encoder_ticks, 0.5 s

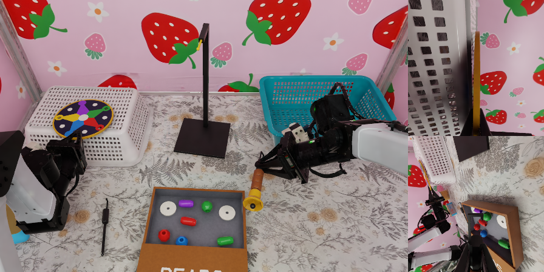R joints 8 95 60 -30 -49 42, 335 -129 137, 18 79 -59, -29 -53 -80, 14. L joints 7 117 30 84 9 -89, 451 332 113, 100 -3 -4, 4 0 100, 5. Camera -119 0 714, 69 1 -73, 1 -100 0
2143,3125,2732,1711,1494,2529,14,2126,3382,2393,3009,2150,1036,5

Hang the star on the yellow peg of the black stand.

2143,3125,2732,1711,1494,2529,0,2131,3208,2398,2820,2168,1054,0
